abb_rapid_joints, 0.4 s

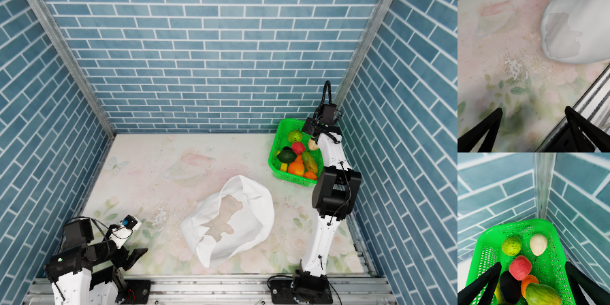R joints -12 126 115 -28 11 13, 593 -468 192, 70 -34 -62, -48 -87 -6, 94. L joints 24 27 29 -71 37 58, 134 252 112, 50 -44 -74, -66 -75 0, 94. Camera -115 -55 880, 64 -1 -77, 0 -100 1
T_ROB_R: MoveAbsJ [-12.4,126.1,115.5,-28.3,10.7,12.8], vmax, fine, tool0;
T_ROB_R: g_MoveTo 93.7;
T_ROB_L: MoveAbsJ [24.3,27.0,28.8,-70.9,37.5,58.0], vmax, fine, tool0;
T_ROB_L: g_MoveTo 93.6;

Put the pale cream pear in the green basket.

Stop;
